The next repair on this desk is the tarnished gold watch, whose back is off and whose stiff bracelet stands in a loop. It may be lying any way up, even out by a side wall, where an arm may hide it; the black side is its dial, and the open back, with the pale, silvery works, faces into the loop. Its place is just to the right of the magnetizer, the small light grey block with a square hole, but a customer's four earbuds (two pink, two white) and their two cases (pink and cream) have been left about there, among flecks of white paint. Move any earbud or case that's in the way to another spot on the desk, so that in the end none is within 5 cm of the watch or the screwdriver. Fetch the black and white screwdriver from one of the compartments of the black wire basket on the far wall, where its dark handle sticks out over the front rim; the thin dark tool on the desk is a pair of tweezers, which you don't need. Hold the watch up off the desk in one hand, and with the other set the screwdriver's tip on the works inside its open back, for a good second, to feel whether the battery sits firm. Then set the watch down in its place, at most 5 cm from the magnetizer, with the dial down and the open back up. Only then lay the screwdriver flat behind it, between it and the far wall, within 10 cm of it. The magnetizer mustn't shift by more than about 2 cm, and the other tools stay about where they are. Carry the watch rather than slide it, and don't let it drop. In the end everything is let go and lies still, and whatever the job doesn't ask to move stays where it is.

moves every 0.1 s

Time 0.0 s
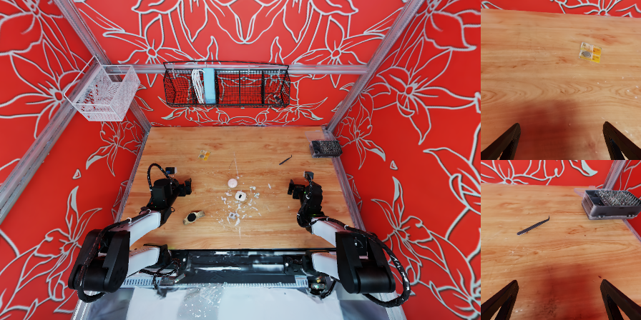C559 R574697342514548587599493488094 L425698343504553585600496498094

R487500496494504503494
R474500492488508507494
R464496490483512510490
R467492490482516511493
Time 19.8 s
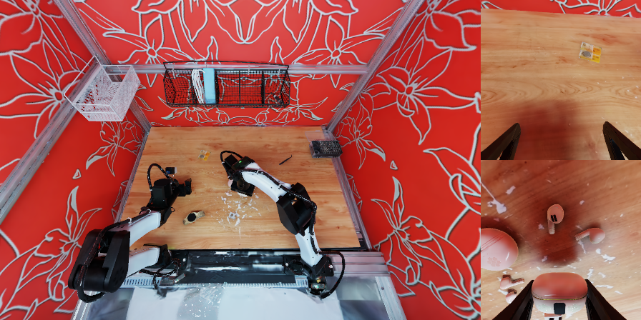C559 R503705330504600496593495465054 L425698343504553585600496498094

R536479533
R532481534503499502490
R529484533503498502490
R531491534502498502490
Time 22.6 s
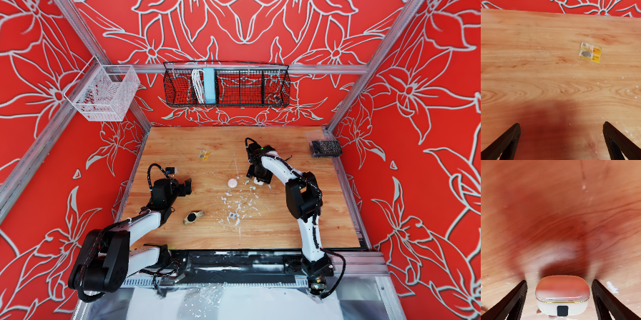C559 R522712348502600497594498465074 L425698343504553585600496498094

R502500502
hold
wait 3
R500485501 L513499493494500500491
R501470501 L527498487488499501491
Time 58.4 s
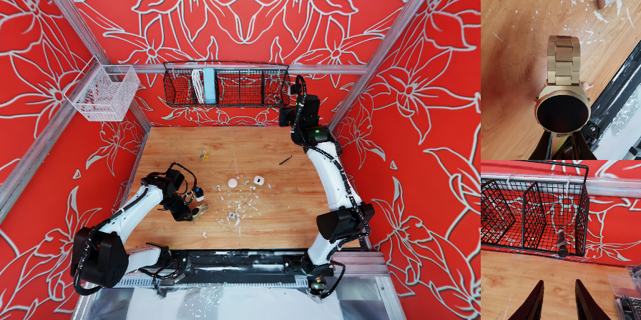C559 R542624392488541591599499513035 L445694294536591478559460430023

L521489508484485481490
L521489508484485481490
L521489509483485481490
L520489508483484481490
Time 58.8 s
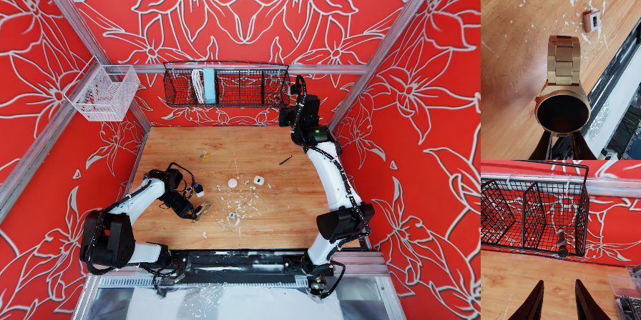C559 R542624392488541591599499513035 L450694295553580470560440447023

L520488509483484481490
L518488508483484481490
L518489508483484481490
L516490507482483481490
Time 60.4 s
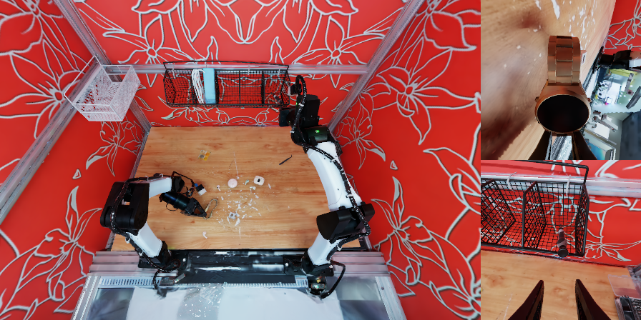C559 R542624392488541591599499513035 L459702299580552469550415484023

L503504502498498497490
L503501502498498497490
L503499502498499497490
L503497502498499497490
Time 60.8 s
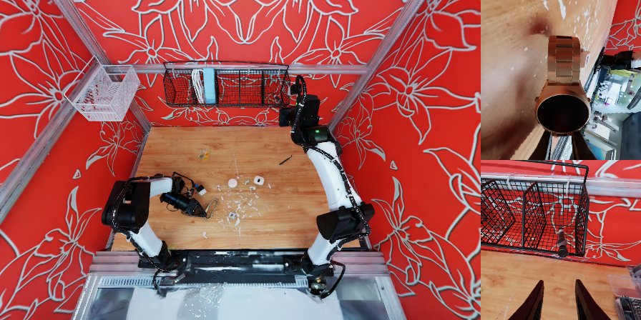C559 R542624392488541591599499513035 L459704299580552470550415484023

L503497502498499497490
L503497502498499497519
L502497502499499497519
L501497502500499498517
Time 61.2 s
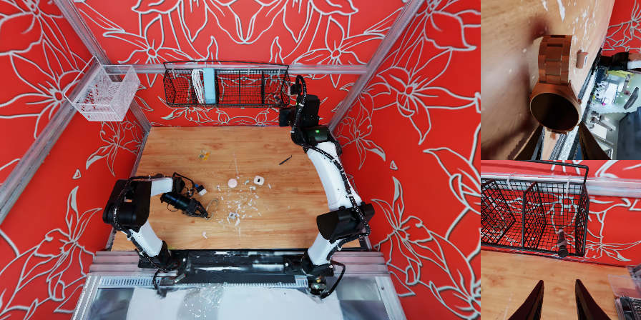C559 R542624392488541591599499513035 L460703299581550470548413486040

L501497502
L500498501
hold
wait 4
L496500501500501500505
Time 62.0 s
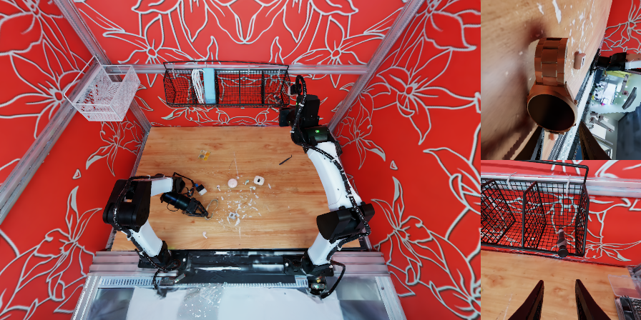C559 R542624392488541591599499513035 L460703299582549470547413486042

L493499503500501500505
L487499505
L479500506
L479487504
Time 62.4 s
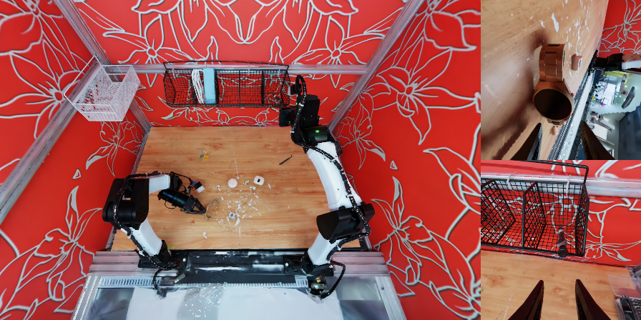C559 R542624392488541591599499513035 L457701302583548472546412485045

L482473501498502502500
L494471496500503507500
L503473494502503512500
L507483493504503519500
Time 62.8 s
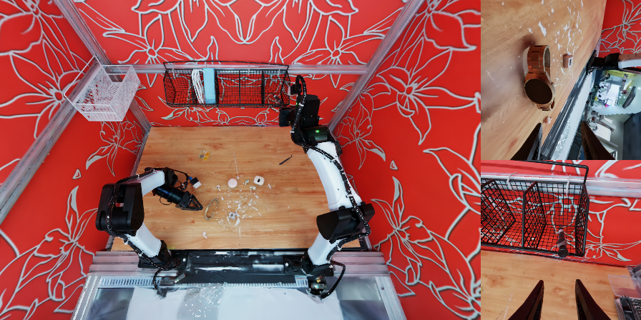C559 R542624392488541591599499513035 L456692303580553472549415481045

L507493495505502524500
L505502499506500527494
L503506505508498528494
L503508508510498529493
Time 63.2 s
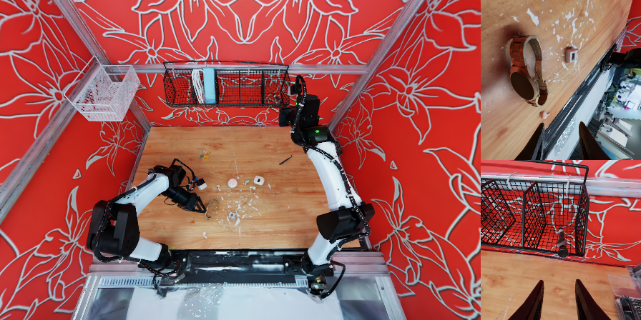C559 R542624392488541591599499513035 L460690300565570471565429474039

L503508512512497529500
L504507514513496529500
L504506515514496529500
L505505516515496528495
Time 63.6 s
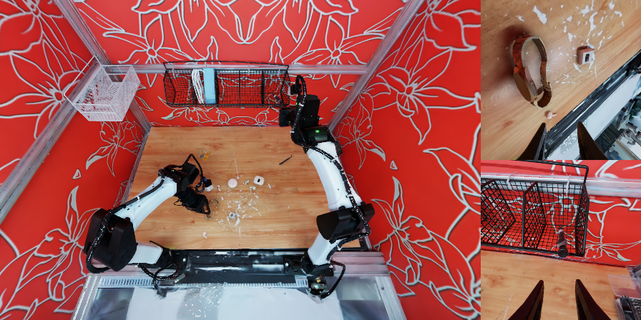C559 R542624392488541591599499513035 L463691299543587475580451466036

L505504517516495528495
L505503518517495528494
L505502519518495527500
L505503518517495528500
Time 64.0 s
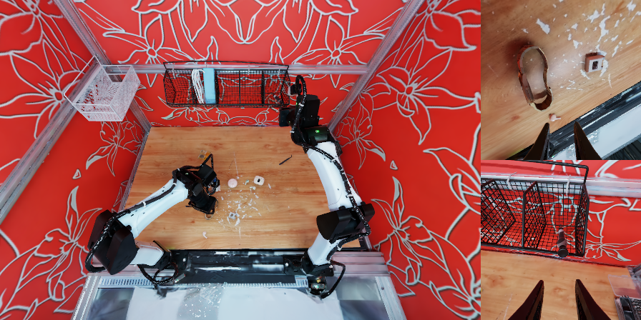C559 R542624392488541591599499513035 L467690300520597487588476458029

L504505516516495529500
L502505515515494527495
L500504515515494524495
L498503515514494521500
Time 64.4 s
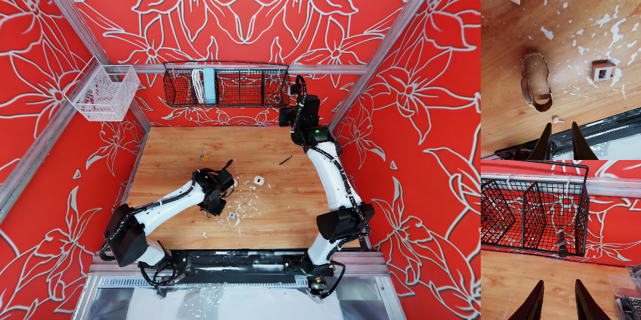C559 R542624392488541591599499513035 L471691301497600495590500456024

L499502514513495520500
L500501514513496519500
L501501513513497519500
L498500512512497515500
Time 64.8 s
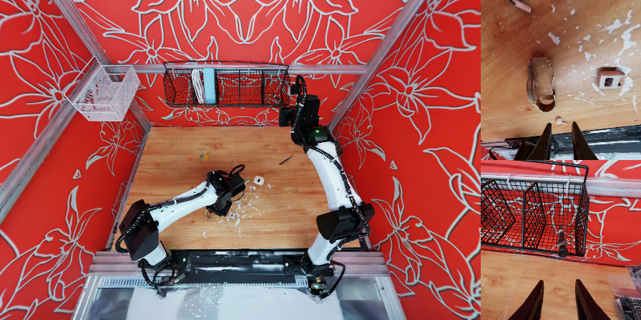C559 R542624392488541591599499513035 L473691301481598502588518457024

L496500511510497511500
L494500511508497507500
L495500511507497505500
L497502511506498504500
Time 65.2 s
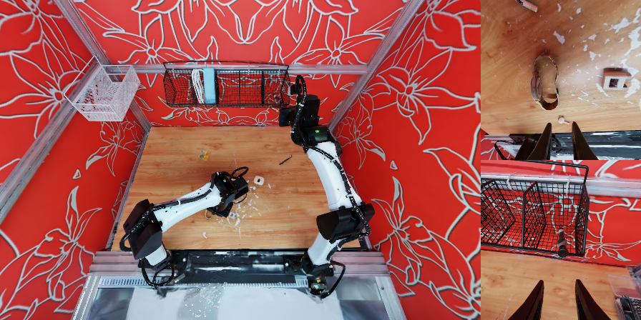C559 R542624392488541591599499513035 L472691301476597505587523458024

L498502511506498503500
L499502509505499502500
L500501507504499501500
L501500505503499500500
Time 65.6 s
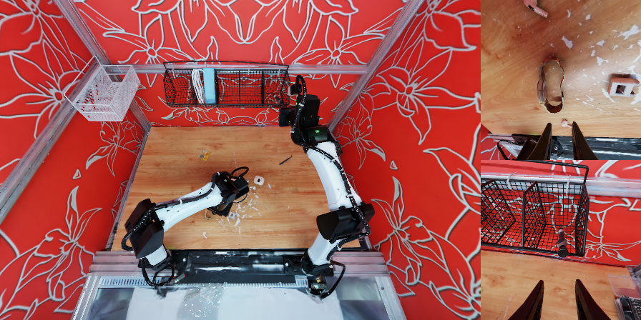C559 R542624392488541591599499513035 L471691303473596508587528460024

L502501504
L502501502
L502501501
hold
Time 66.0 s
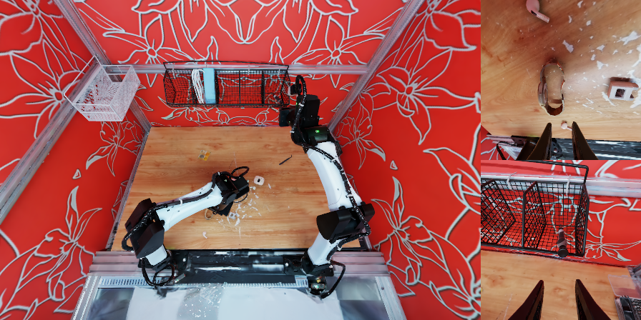C559 R542624392488541591599499513035 L472691304473596509587528460024

hold
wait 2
R499501510 L496514501499499500500
R498501520500499500500 L493529503499498500500
R498502522 L491532502498497500500
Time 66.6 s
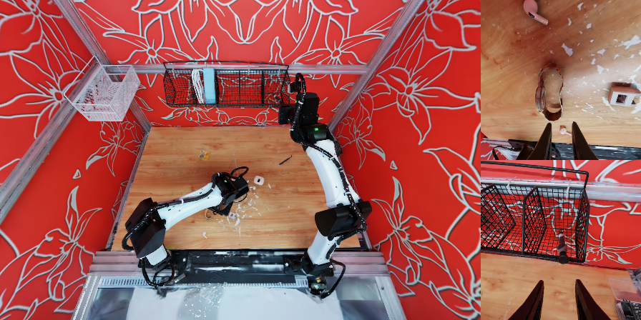C559 R542623395488539591599499513035 L471695305474596509588528462024

R498506526499498500500 L490531501498498500500
R499509525498498499500 L495523501
R500506522 L497516500
R502509518497499499500 L497516500
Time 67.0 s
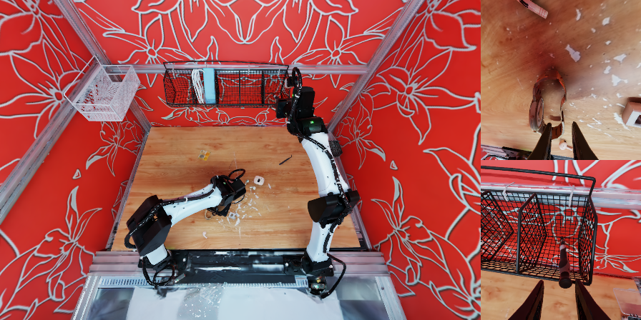C559 R540624403486538591599500515035 L470701306474596509589528464024

R502511515497499499500 L495516499
R503510512497499499500 L494515498
R503513509497499499500 L493515497
R503513507497499499500 L494514498
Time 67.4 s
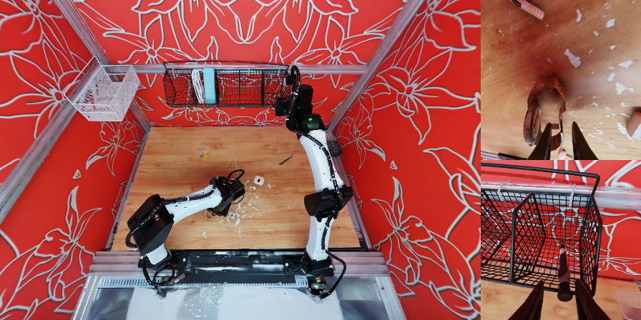C559 R540625407486539591599500515035 L469705306475596509589527464024

R503512506 L493514497
R503510506 L493513497
R503510507 L494509497
R503510508 L495507496
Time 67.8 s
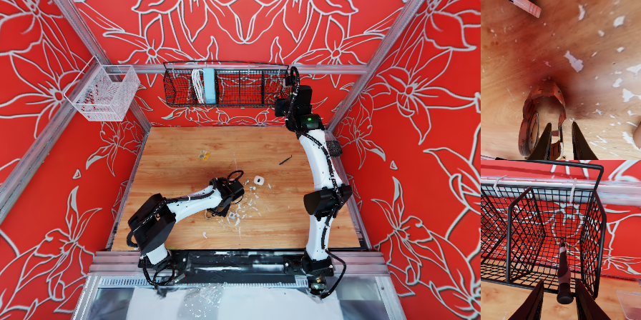C559 R540627407485540591599500516035 L469707306475596509589527464024

R503511509 L495505496
R503508507 L494505495497501502500
R503504506 L493505495497501502500
R503503505 L493505495497501502500
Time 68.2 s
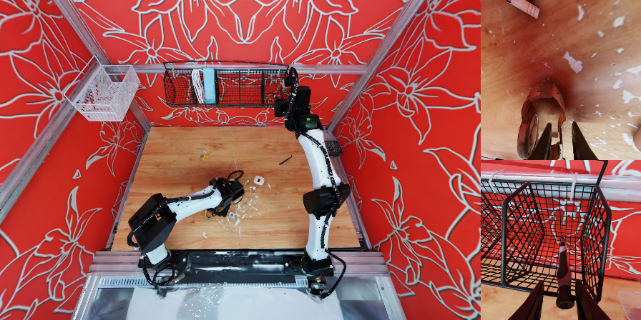C559 R540629408485541590599500516035 L469708306474596509589527463024

R503503505 L494504496
R504503504 L497502497
R504503504 L499501498
R503503503
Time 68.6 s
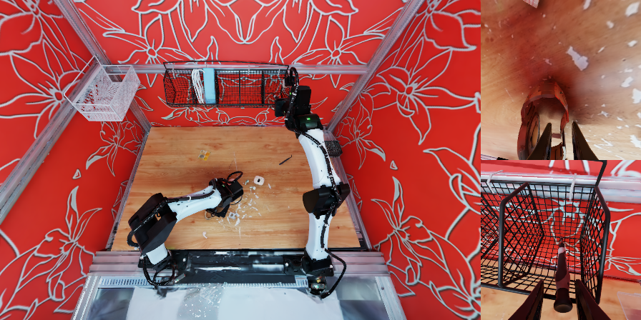C559 R540629409485540590599500516035 L468708306474596508589527463024

R502503502
R500503501
R500503501
R500503500
R500503500
R500503500
R500503500
R500503500
R500503500
R500503500
R500503500
R500504501
R501505502
R501505502
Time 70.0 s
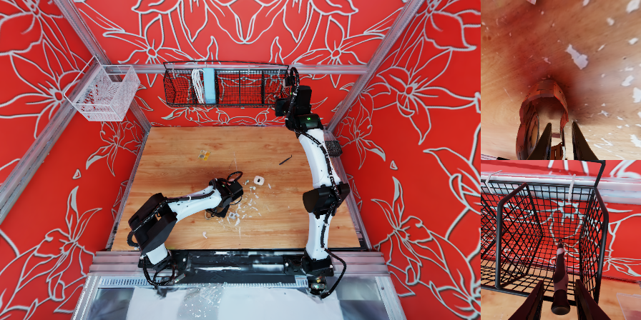C559 R541629410485540591599499516035 L468708305474596507589527462024

R501505502
R501505501499500500465 L500500500500500500476
R501505501499500500465 L500500500500500500476
R501505500499500500484 L500500500500500500492
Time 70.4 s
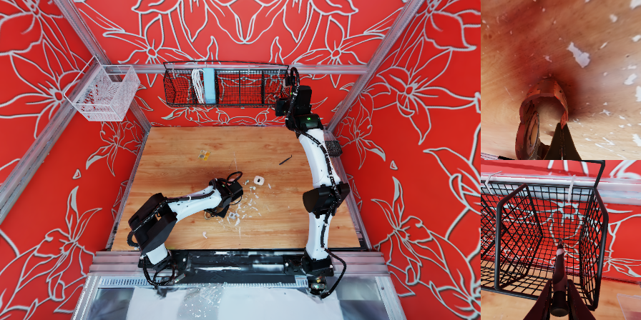C559 R541629410485539591599500516017 L467708305473596507588528462003

R501505500499500500484
R500505500499500499484
R500505500
R500505500
R500505500
R500505500
R500505500
R500505500
R500505500
R500505500
R500505500
R500505500
R500505500
R500505500
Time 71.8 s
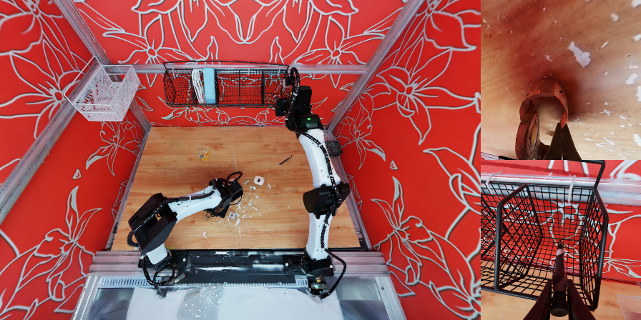C559 R541629410485539591599499517017 L467708305473596507588528462003

R500505500
R500505500
R499497497501501500490 L501488501
R499490494504501500490 L501476501
R499483491507501500490 L506462500500499497497
R498476488509501500490 L510450499500499496497
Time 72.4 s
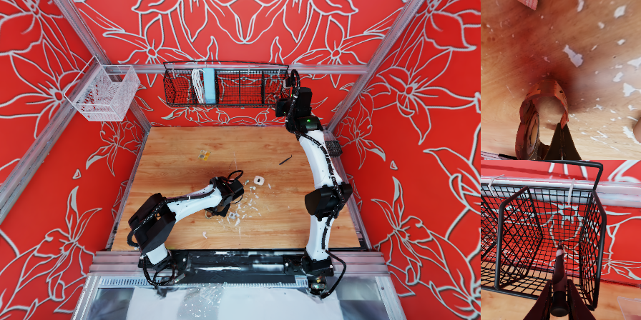C559 R541628410485536592599499517017 L469705306475597506589525462003

R498477489507501499490 L506456497500499497497
R499473476507501499490 L502465494499498492497
R500469462506501500490 L499475491496497487497
R499468460505501500490 L498481492496497488497
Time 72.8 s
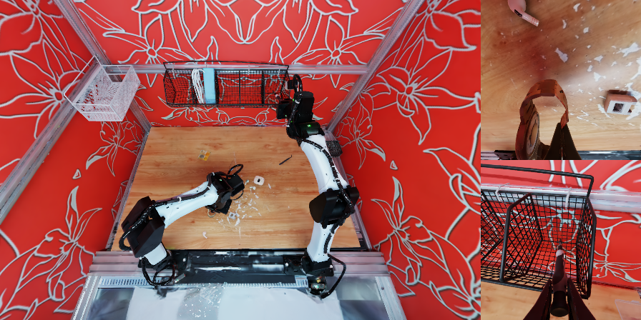C559 R542626405486531594599498516017 L472697305485599505592515465003

R497471454 L500483495497497486497
R493474453 L504486496497498485497
R493473447503500500490 L507486495497499483497
R493476457 L506486497499499487497
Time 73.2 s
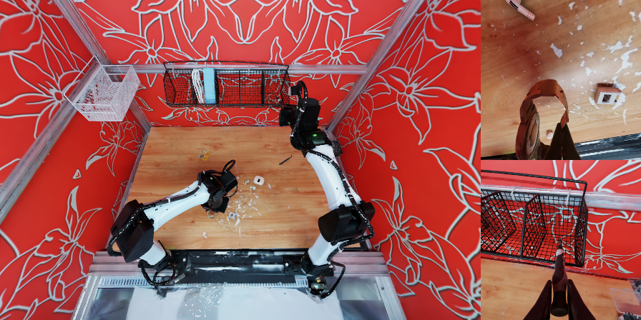C559 R542623393486530594599497515017 L473696305499600500595501469003

R493477457 L508485498499499486497
R495479456 L509485497499499485497
R495478447 L509485497498499482497
R495478457 L507486498499499486497
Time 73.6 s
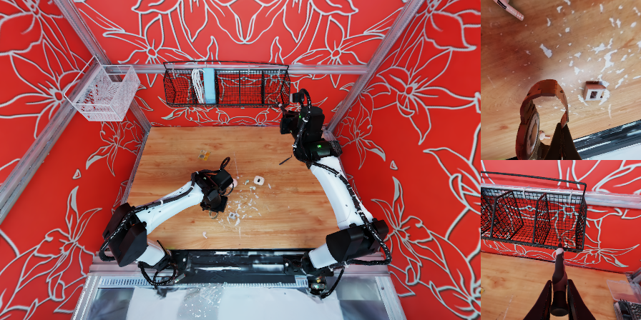C559 R542621382486530594599497516016 L475695304512599498595488472003

R495481456 L509485498499499484497
R496482455502499501490 L512485498499499483497
R497485447502498501490 L512484497499499481497
R495493445500492500490 L515482497499498479497
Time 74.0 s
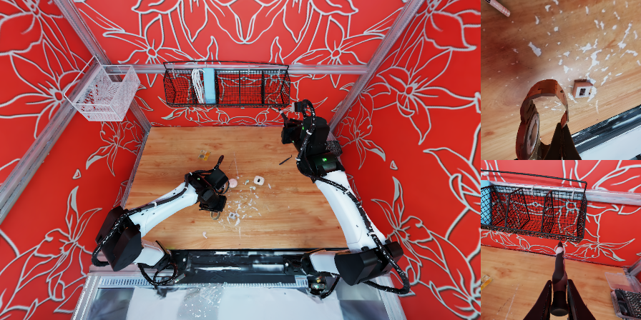C559 R542622370485531594598496517016 L477694303525597495594474476003

R495501448500486500490 L517481497499498476497
R494497457502484500490 L516481498499498478497
R492494458504481501490 L517480499499497477497
R493492458505480501490 L520479500499497476497
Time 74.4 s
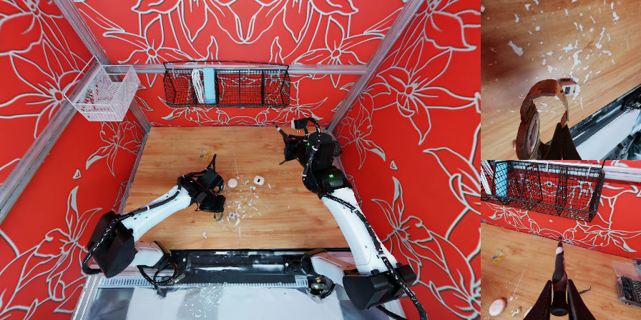C559 R541631357473538589595496530016 L480692302543590493588457480003

R491490460506480501490 L518480499499497478497
R490490459506479501490 L519479499499497477497
R489493457506477501490 L520477500499497475497
R489494459506478501490 L519477501499497477497
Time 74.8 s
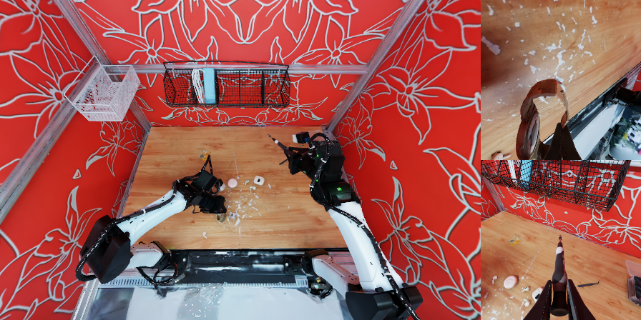C559 R541637346458540582589497546016 L484691301558581492580442486003

R489497457505477501490 L520475501500497476497
R487497456505476500490 L521474502500497474497
R488497458505478500490 L519474501500497475497
R487499456504477500490 L520473502500497475497
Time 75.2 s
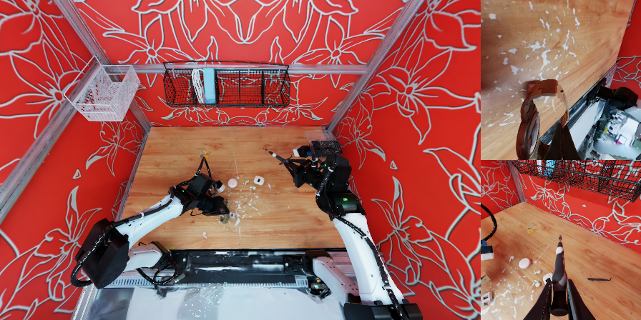C559 R540643335444541572579498562016 L487690300572569492569428493003

R487502455504476500490 L522471503501497473497
R489502457504478500490 L520470504502498475497
R488504455504477500490 L520469504502497474497
R488505453503475500490 L521466505502497472497
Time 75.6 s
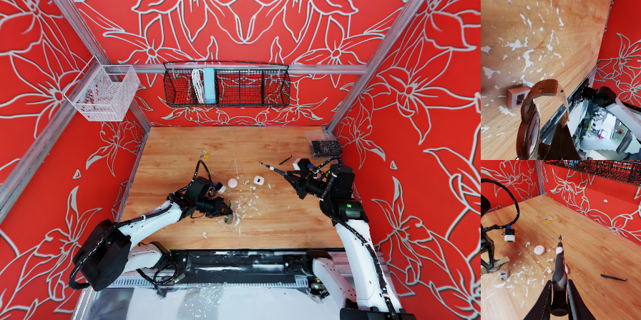C559 R540649325433543560566499575016 L491689299583556494556417499003

R488504456503477500490 L519467505503497473497
R488507454503476500490 L516467505504499479497
R488510451502475500490 L513468507506501484497
R489508453502477501490 L511471506507502489497
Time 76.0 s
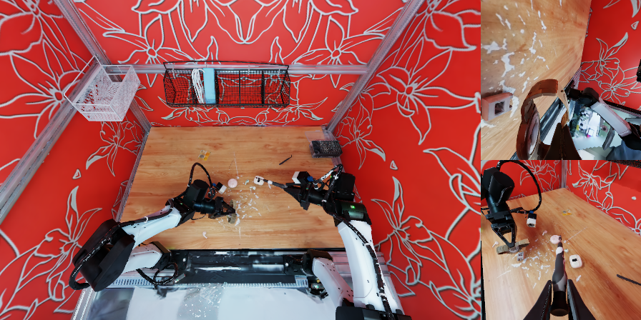C559 R540656314424545546551498586016 L494686300590543497543410503003

R489510452501477502490 L507478503506502492497
R488512450500476502490 L506481502505502493497
R489510453500478502490 L505482501505502494497
R486509456500479503490 L504484501505502495497
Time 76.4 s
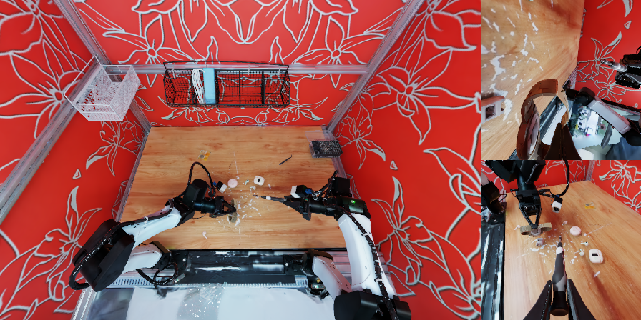C559 R539664302417548529532500595016 L495684300592540497540408501003

R484506461501481503490 L503487501504502496497
R484503466501484504490 L503490501503501497497
R487497475501488504490 L502494501
R485494483501492504490 L502496502
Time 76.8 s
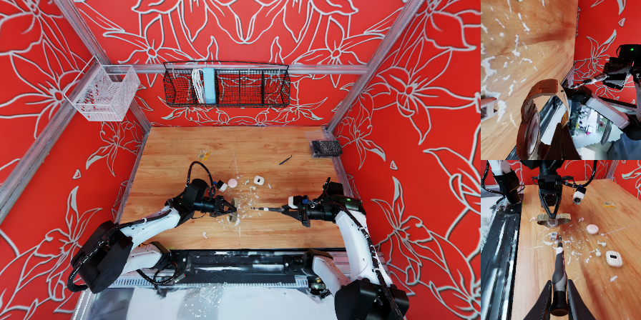C559 R537669295415549517520499598016 L495682300593538497538407498003

R483492488501495504490 L501497502
R482492491500497504490 L501498502
R484490495501500504490
R486489497500501505490
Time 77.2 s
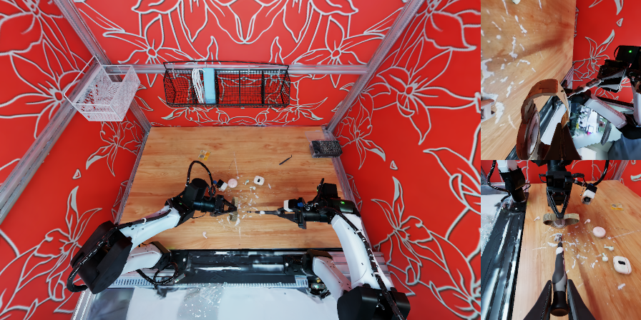C559 R534671293414549515516498599016 L495681301593537498537407497003

R487490498500501505490
R487490498499500505490
R488489498500500504490
R490487497500500504490
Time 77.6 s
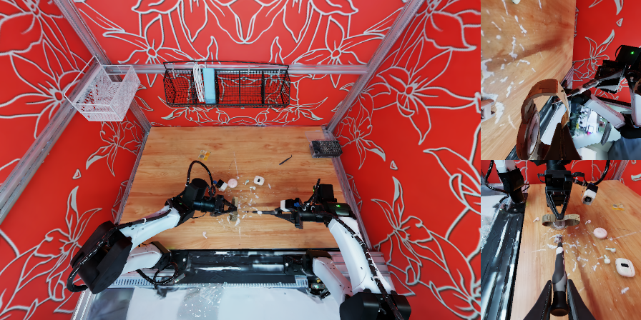C559 R531672294414548515516499599016 L495681301593537498537407497003

R493486496500500504490
R495486496500500504490
R495487495500500503490
R495487494499499503490
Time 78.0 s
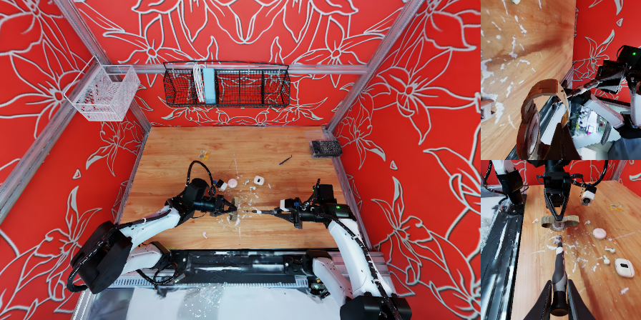C559 R531671294414548516517499598016 L495681301593537498537407497003

R495488495500499503490
R497491497499499503490
R498492499
R499493500
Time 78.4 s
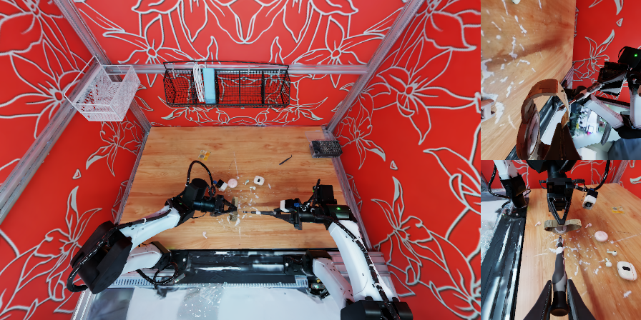C559 R530670293413546515517500599016 L495681301593537498537407497003

R499495501
R499498500
R500500500
hold
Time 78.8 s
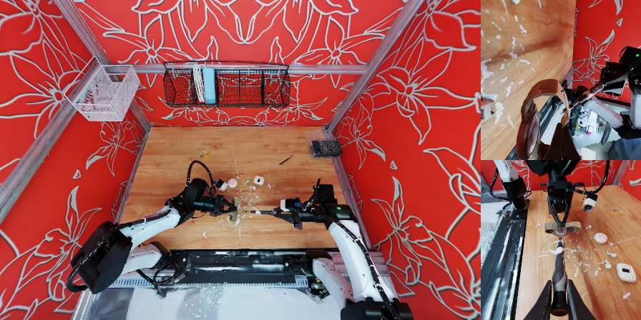C559 R529669293412546515516500599016 L495681301593537498537407497003

hold
R496502501
R491504502
R488506502
R488510503
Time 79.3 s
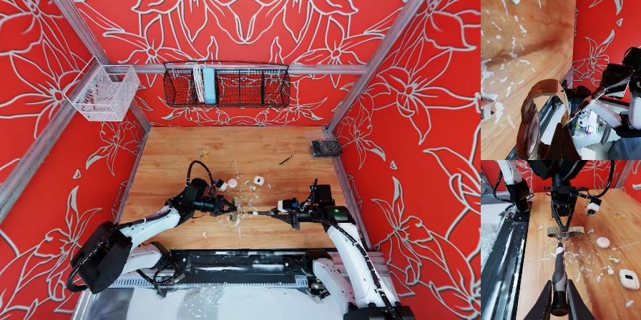C559 R526668292411544513514499599016 L495681301593537497537407498003

R492513505499503499490
R494513505499503498490
R495512505499503498490
R494512505 L501497500
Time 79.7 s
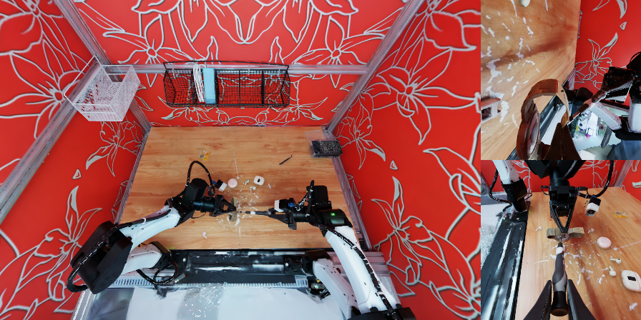C559 R524669292412545514516500599016 L495682301592540499540408500003

R494512504 L502496499502502498498
R493512503 L503494497502503497497
R493513503 L504493496502504496497
R492512503 L505491496503504496497
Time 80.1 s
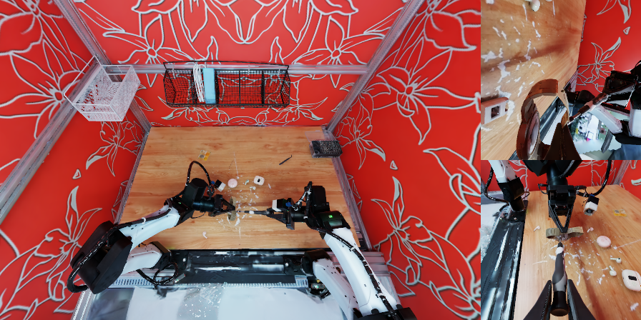C559 R523671293413546515518500598016 L493684302591542501542409503003

R493511502 L506490495503505495497
R494510501 L507488494504506494497
R495508501 L508486494504506493498
R498508502 L505491497503504495497
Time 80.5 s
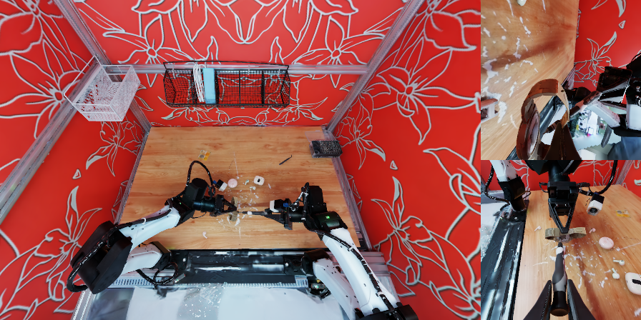C559 R521672293412546514516500599016 L495681301593538498538407498003

R500507503 L500498499
R500508502 L498502500
R500507502 L498505500
R501507501 L498504499
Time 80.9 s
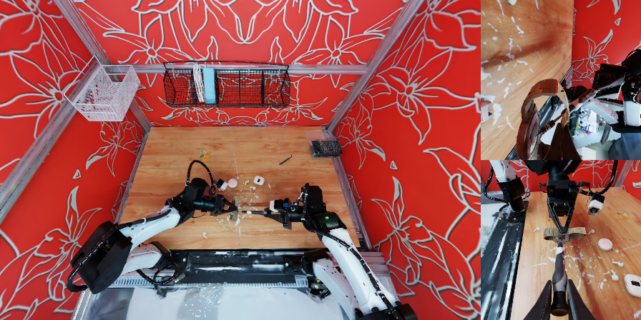C559 R521672293412544515516499599016 L496680301593536497536407497003

R501506501 L498504499
R501506500 L498504500
R501506501 L499503500
R501505501 L499503499
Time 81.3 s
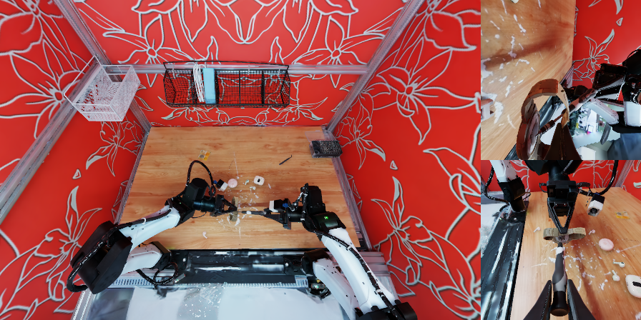C559 R520673293411544514516500599016 L496681300593537497537407498003

R502504501
R502504501
R502504501
R501503501
R501503500
